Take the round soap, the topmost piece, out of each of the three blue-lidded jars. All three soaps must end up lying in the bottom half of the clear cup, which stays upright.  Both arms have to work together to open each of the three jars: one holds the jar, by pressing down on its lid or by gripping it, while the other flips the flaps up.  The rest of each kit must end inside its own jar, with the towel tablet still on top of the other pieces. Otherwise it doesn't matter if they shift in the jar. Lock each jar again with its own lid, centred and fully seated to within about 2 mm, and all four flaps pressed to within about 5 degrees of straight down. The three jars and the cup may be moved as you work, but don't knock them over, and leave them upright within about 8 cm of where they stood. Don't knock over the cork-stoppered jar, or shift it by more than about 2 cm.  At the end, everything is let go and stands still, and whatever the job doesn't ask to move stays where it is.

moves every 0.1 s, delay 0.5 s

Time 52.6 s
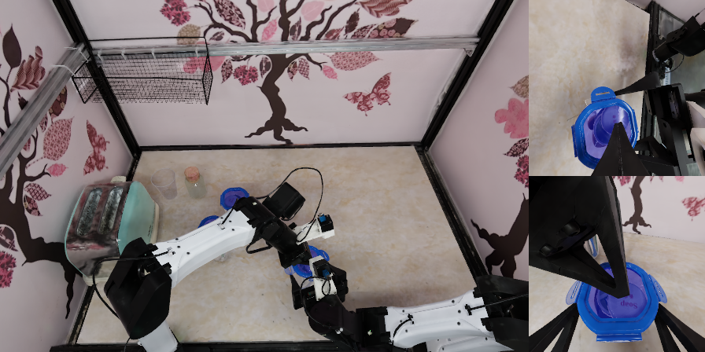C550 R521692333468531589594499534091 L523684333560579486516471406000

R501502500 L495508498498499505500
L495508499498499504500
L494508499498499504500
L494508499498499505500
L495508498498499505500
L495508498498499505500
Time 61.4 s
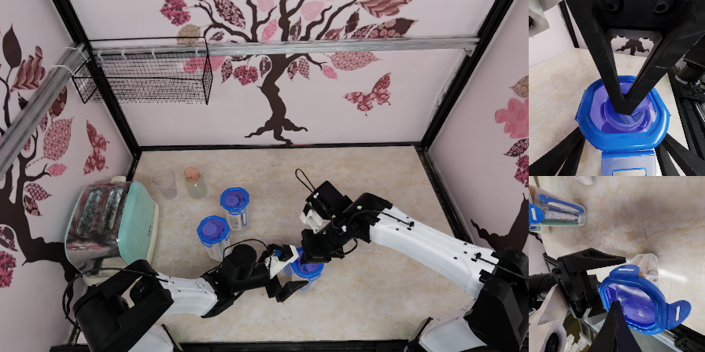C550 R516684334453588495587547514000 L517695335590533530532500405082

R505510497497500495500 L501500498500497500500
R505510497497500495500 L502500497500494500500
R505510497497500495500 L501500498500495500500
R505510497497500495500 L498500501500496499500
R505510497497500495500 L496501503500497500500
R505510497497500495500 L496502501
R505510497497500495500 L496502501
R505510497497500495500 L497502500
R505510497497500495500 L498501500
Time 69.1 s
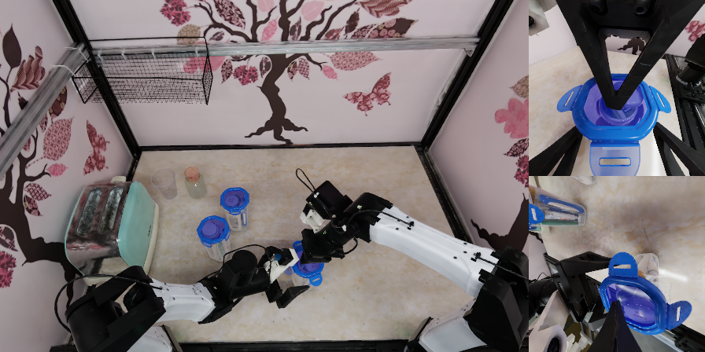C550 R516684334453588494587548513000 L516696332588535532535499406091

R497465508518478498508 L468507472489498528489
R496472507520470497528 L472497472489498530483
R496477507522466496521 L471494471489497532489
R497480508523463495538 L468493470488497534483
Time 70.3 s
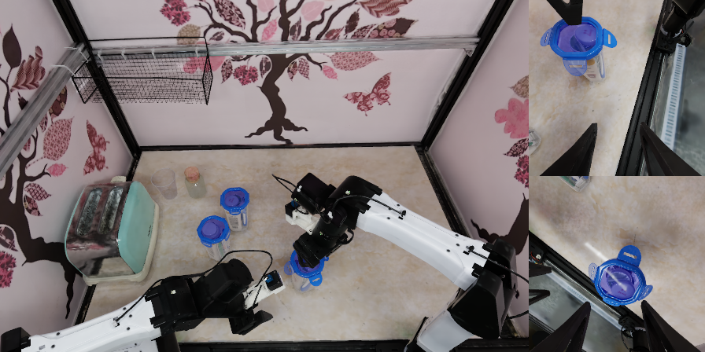C550 R522677334481598499573515567072 L494686307559579518533497406053

R491491504505492504500 L491497499501497509500
R490489504505495505500 L490501503501497507500
R490489503504496506500 L492501504502497506500
R490489503504497506500 L494500504502497505500
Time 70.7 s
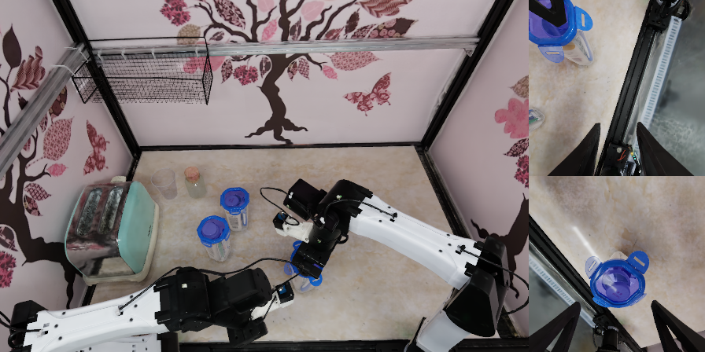C550 R522679334488599502549504587091 L492679298540591510530497405048

R489489503504498506500 L495500504502498504500
R490490503503498506500 L497500504502498503500
R492490503503499505500 L498499503
R494490503503500504500 L499499502
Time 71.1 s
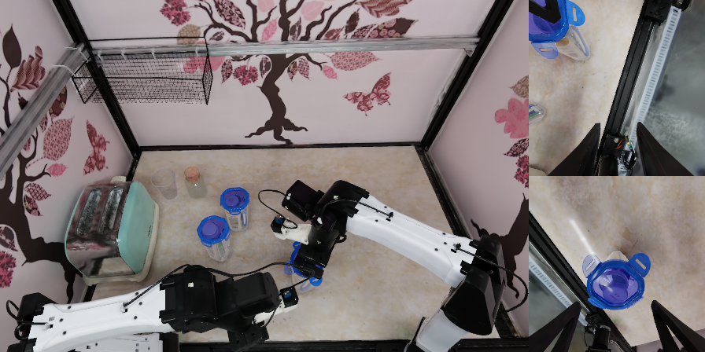C550 R522680335490599503543502590091 L491678296535593508530497404048

R496491502502500503500
R497493501
R499495500
R501497499
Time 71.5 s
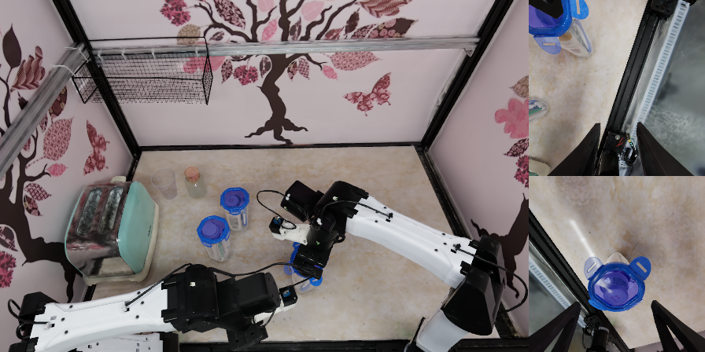C550 R521680335489599504541501591091 L490678296531594510531499405048

R501499499
hold
hold
hold
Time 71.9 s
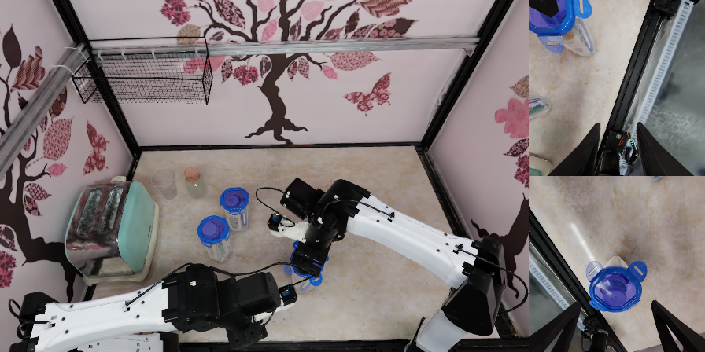C550 R519678336486599506541500591091 L490678297530595511532500405048

hold
hold
hold
hold
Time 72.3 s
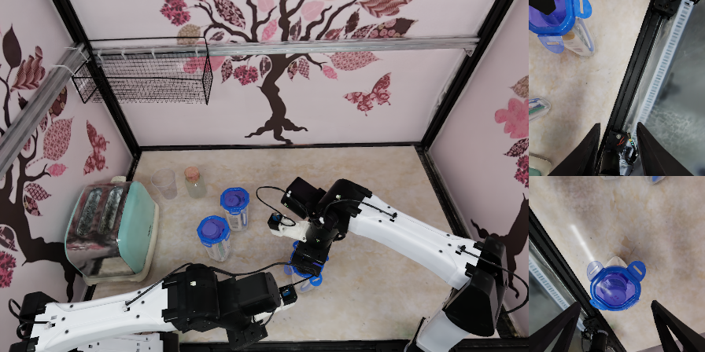C550 R519677336486599506540500591091 L490678297530595511532500405048

R498506501501501501500
R495511504502502503500
R499518501501502501500
R503522498499502499500
R502515498
R500508500
R499504501
R499503501
R500504501
R501504500
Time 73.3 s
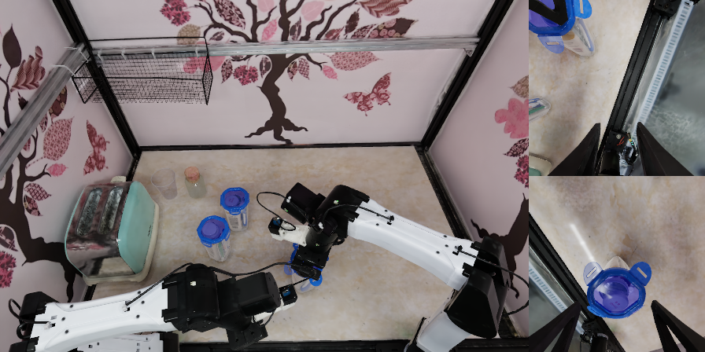C550 R520682335486599506541500591091 L490678297530595511532500405048

R501503500
hold
hold
hold
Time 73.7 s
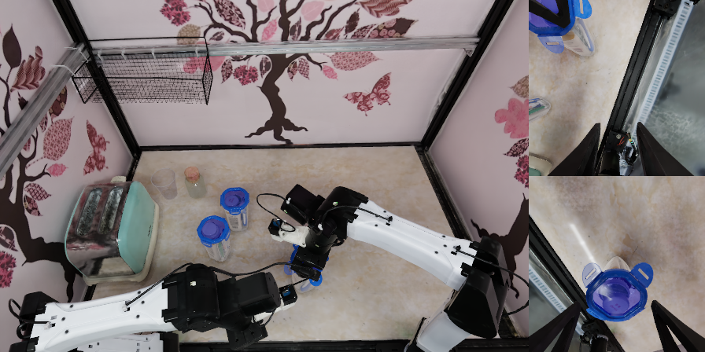C550 R520683335486599506541500591091 L490678297531595511532500405048

hold
hold
R499503501500500500500
R498505502501500501500
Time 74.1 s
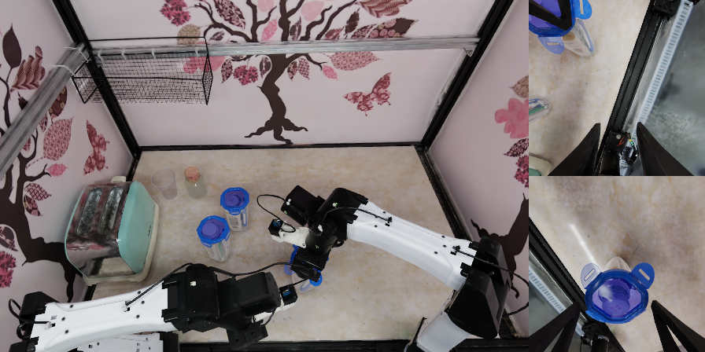C550 R520683335486599506542501591091 L490677297531595511532500405048

R498507502
R498507502
R499506502
R500506501500500500500
R500504501
R500502501
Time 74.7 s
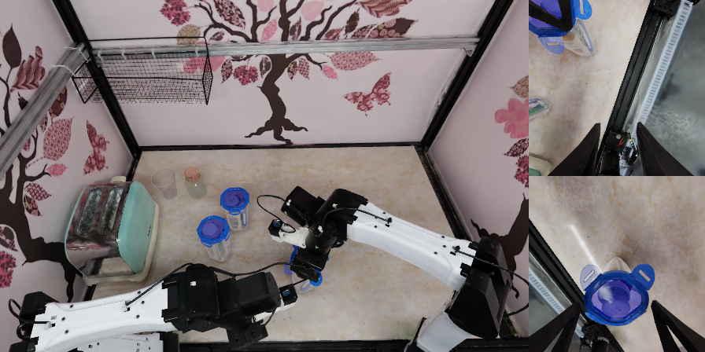C550 R520684335486599506542500591091 L490677297531595511532500405048

hold
hold
hold
R500501501500500500487
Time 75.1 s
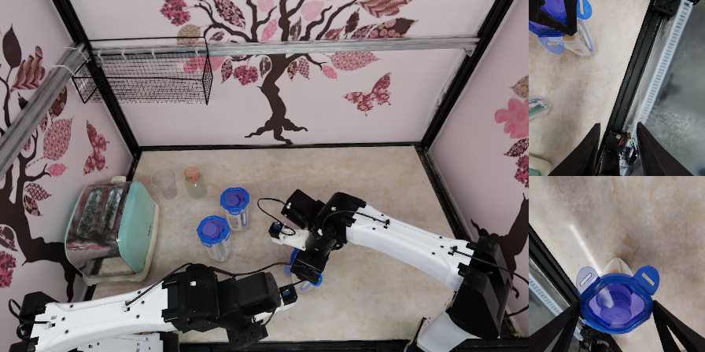C550 R520687335486599506542500591091 L490677297531595511532500405048

R500501501500500500487
R500501501500500500492
R500501500500499500493
R500501500500499500493
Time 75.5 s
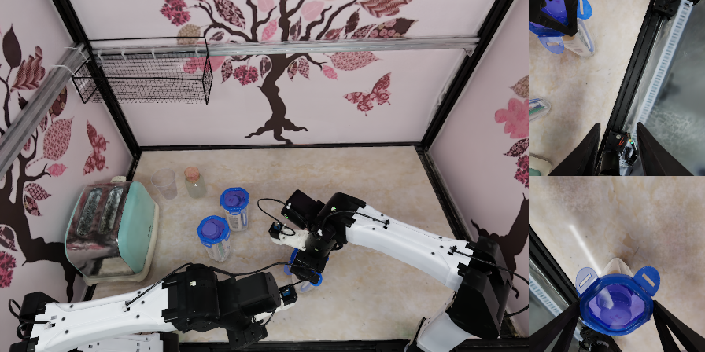C550 R520687335486599506542500591091 L490677297531595511532500405048

R500500500500499500493
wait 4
R503498498499500499490
R505496496498500497490
R508491494497500496504 L502500488497515499500
R510486492496500496500 L504500477495530498500
R504475498498505499500 L500497487493539494500
R497466502499509502500 L495494501491541490500
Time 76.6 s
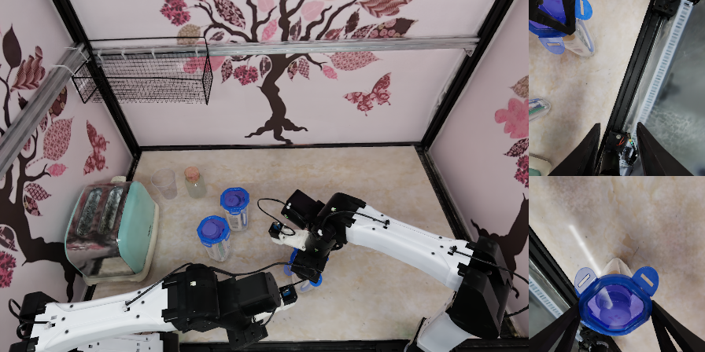C550 R520687335486599506542500591086 L490677297531595511532500405048

R502466494500517504500 L490493520491538486500
R510471483499524505500 L488493523491539484500
R520479468499529504500 L491494524492541483500
R524481458499530504500 L496492524493542482500
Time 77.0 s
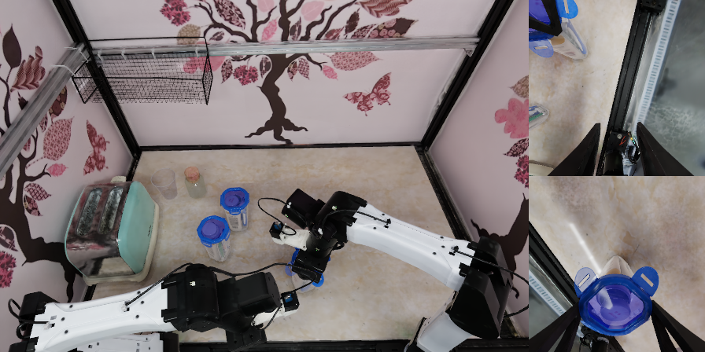C550 R521685335487599505542501591086 L491677294533594504518498402048

R523484453500526504500 L501490526495542481500
R521488454501522503500 L503490528497541481500
R517492454502512502500 L507492528497536485500
R513495455503502500500 L509494528496531488500
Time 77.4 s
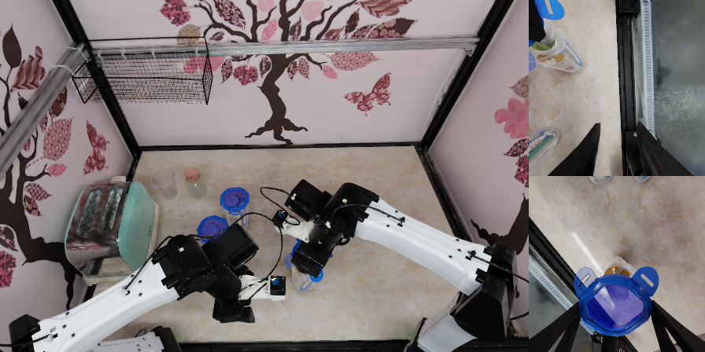C550 R521676333483598508554502584086 L487676305541590488492490401048

R506497457504489498500 L516496525497523496500
R501498460504480496500 L520498523497517502500
R495501466503471494500 L528499519501509509500
R491502471503465492500 L533501516504503515500
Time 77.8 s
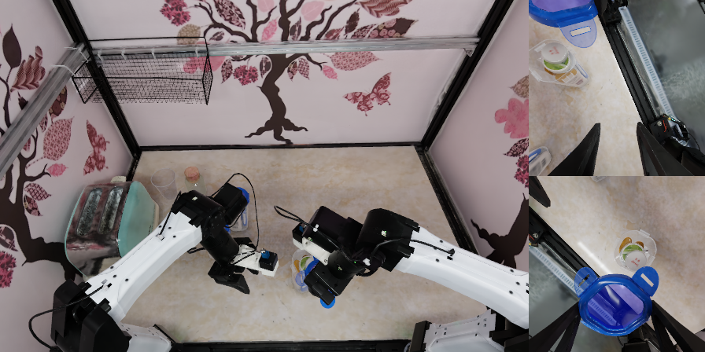C550 R527670317478597512567506574086 L487676320545584470458490410048

R487502477502462492500 L536504511507495519500
R482500478500460492500 L537506510510488521500
R482499483499467495500 L536508507511482520500
R483498486499473496500 L538510507513480518500
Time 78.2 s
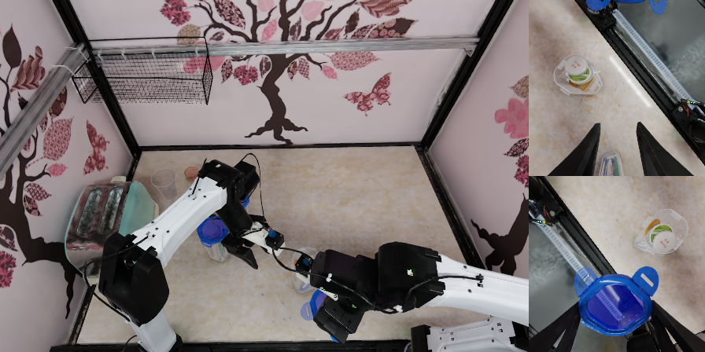C550 R527669301476597511555504584086 L494675333541583463439495421048

R489498490499483497500 L535513501511483514500
R493497493499490498500 L532516496508488512500
R498497496499495499500 L517514498504491509500
R499496497499497499500 L506510502502493506500
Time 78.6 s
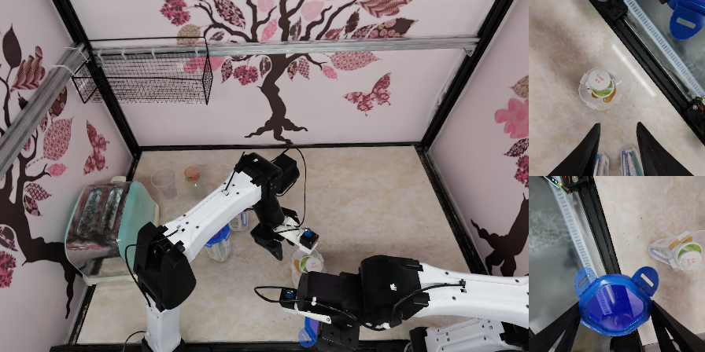C550 R523671294482598505522499597086 L509675336529592473438497422048

R499496497 L497507504500494504500
R499496497 L496505505499495503500
R499498497 L495505503498496503500
R499500498 L495505502498497503500
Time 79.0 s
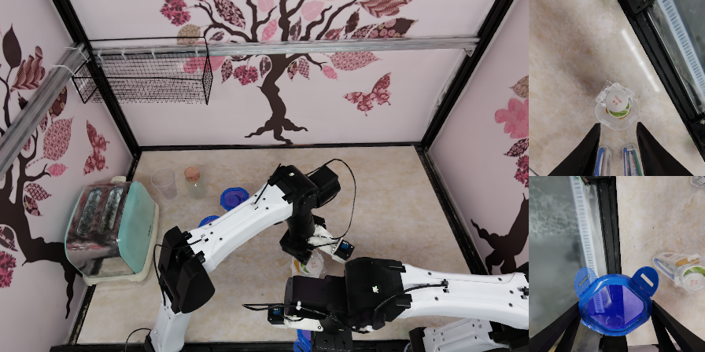C550 R520671292484599502506499600086 L522677334521597488446501416048

L496504502498498502500
L498504501
R500499500500500501490 L499504500
R500499500500500501504 L499502499
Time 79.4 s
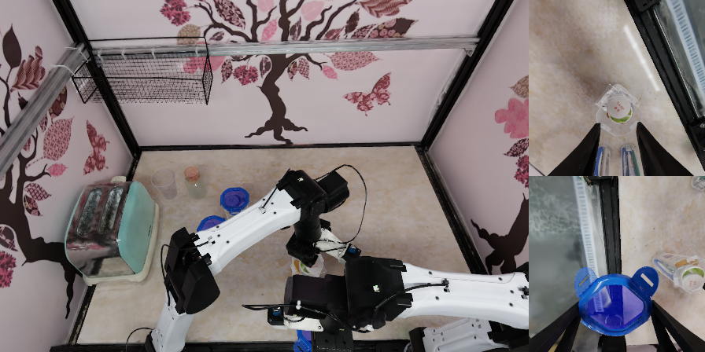C550 R520670291484599501504499600086 L523678334519598490448501414048

hold
hold
hold
hold
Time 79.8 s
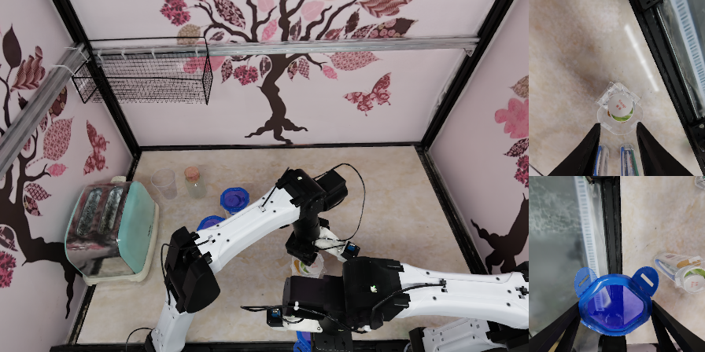C550 R520670291485599501503500600086 L523679335518598490450500413047

hold
hold
hold
hold
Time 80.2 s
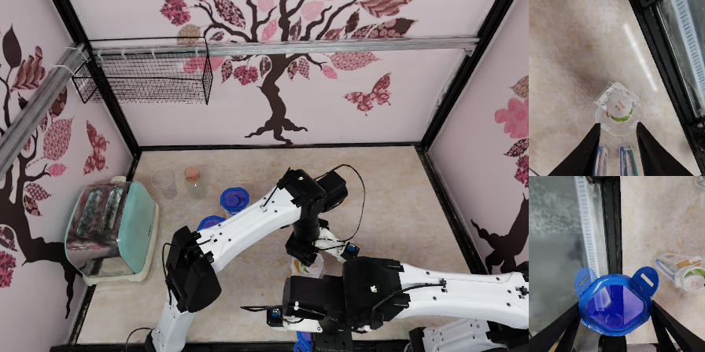C550 R520670291485599500503500600086 L522679335517598489450499413047

R500500500500500501490 L505503500500500497500
L510506501500500495500
R500501500500500500504 L507510498499500496500
L502513496498500498500
R501502500 L500509495
R501502500 L501502496
L502496498500500497500
L502495498500500497500
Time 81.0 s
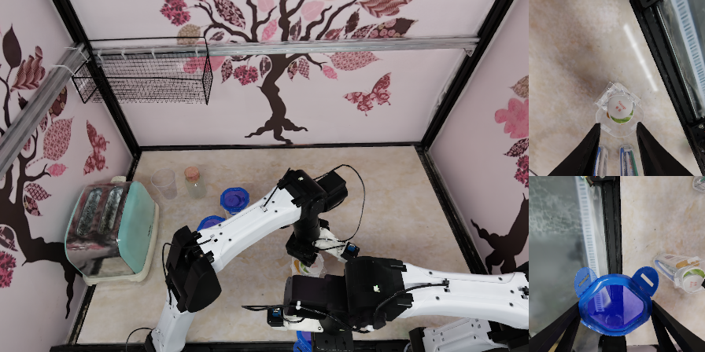C550 R520670291483599501503500600086 L523680335518598489450499413047

L501495497
L501495498
L500496498
L500496498
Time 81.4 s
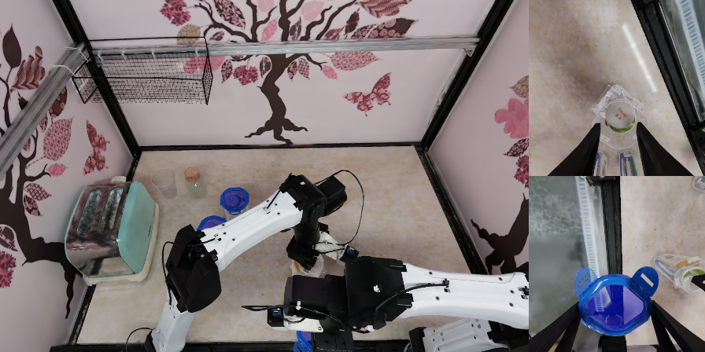C550 R520670291483599501503500600086 L523684335517598488450498413047

L500496499
L500497499
hold
hold
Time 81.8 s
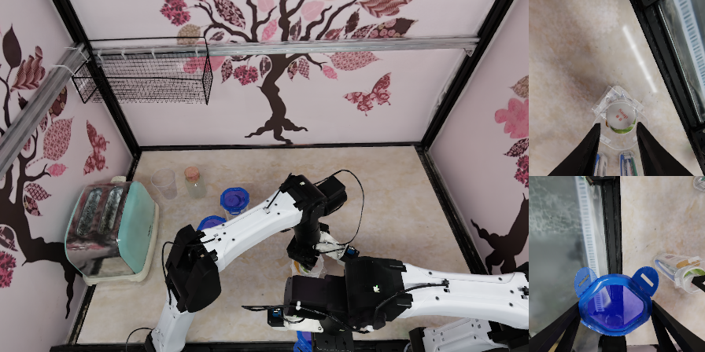C550 R520670291484599501503500600086 L524684334518597487450498413047

hold
hold
L501503501501500499495
L502506501501500499495
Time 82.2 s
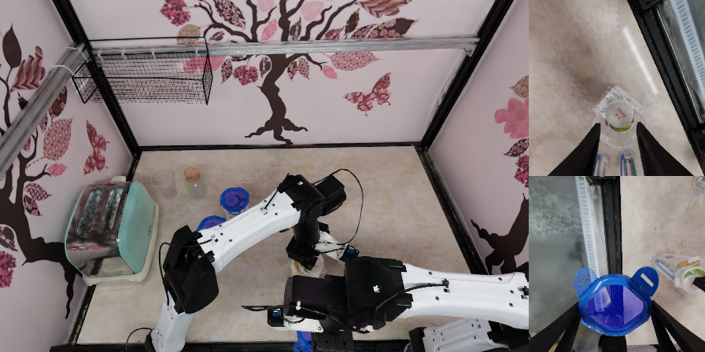C550 R520670291484599501503500600086 L524683334520597487450499413047

L503508501
L504509501
L502509500
L501509499500500500500
L501505499
L502502499
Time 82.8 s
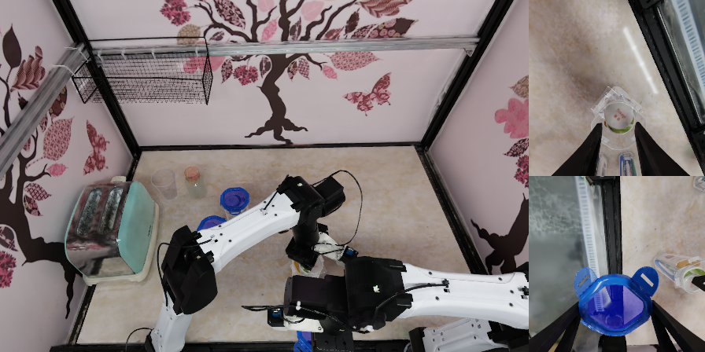C550 R520670291484599501503500600086 L523684334520597487450499413043

L502501499
R500500500500500499490
R500500500500500499504
hold
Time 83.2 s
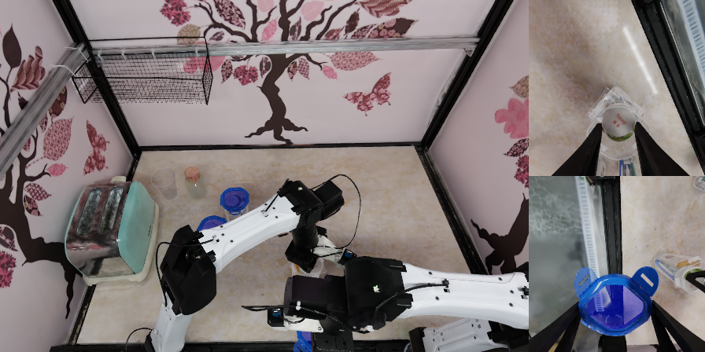C550 R520670291484599501503500600086 L523687334519597487451498413043

L501499499500501500490
L500499500500500500490
L500499500500500500493
L501499500501500500494
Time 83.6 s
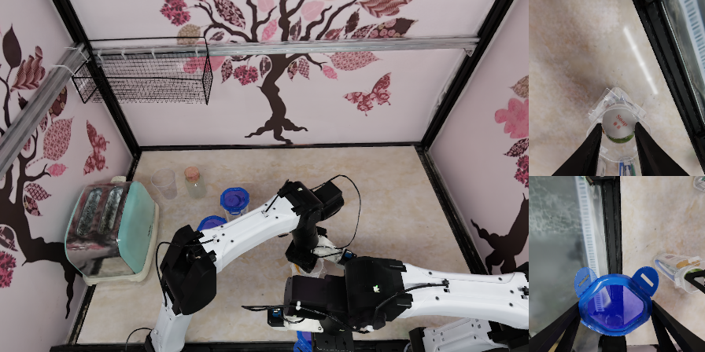C550 R520670291484599501503500600086 L523688334520597487451499413043

L501499500501500500494
R499498500500500501490 L500499501501500500504
R498498500500500501504
R498498500
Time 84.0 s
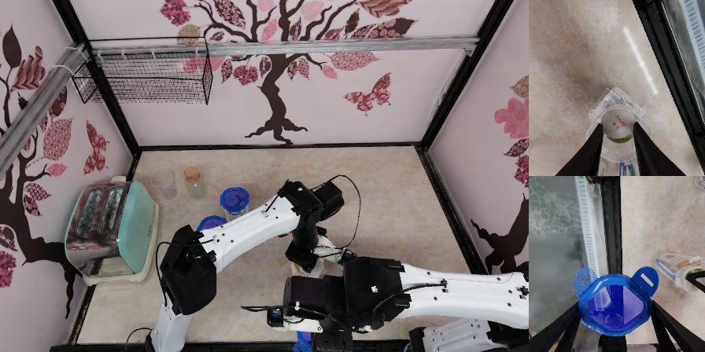C550 R520671291484599500503500600086 L523688334520597487451499413039

hold
hold
hold
hold
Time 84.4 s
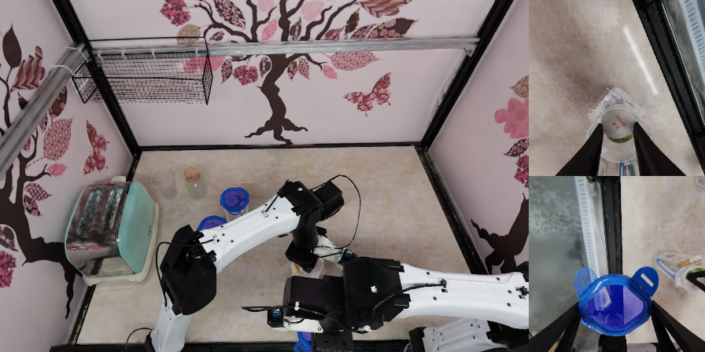C550 R520671291485599500503500600086 L523688334520597487451499413039

L496498498499500502500
R500500500500500500490 L492495496498500503500
L488489494497500505500
R500500500500500500504 L486483493496500506500
R501501500 L492473497498499503500
R502501500 L497468501499497502500
R504501506501501499500 L488473511499490503500
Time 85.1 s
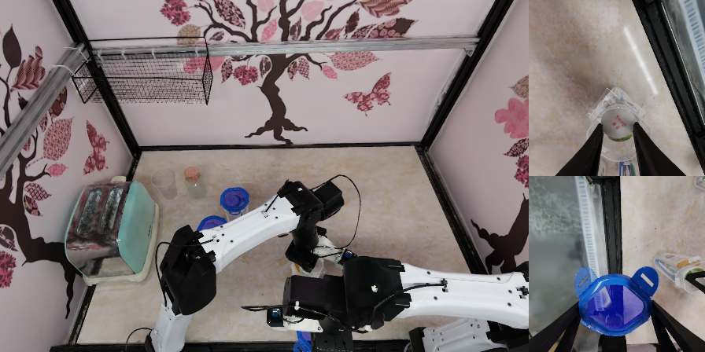C550 R520670291484599500503500600086 L523687334520597487451498413039

R506501511501502498500 L476484521497483506500
R509501518502504497500 L458500531494475510500
R511501523502506496500 L449504540494470511500
R512501526503507495500 L445505543495467510500
